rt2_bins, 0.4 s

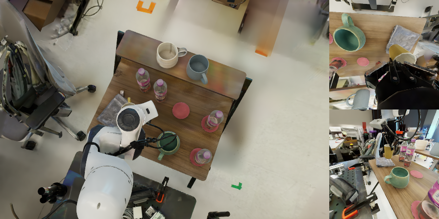R 566 115 173, 22 12 -97, -6 99 11, 7. Camera 391 -90 1264, 22 10 -97, 40 -91 0

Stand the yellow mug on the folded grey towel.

0 129 158 112 129 128 148 254
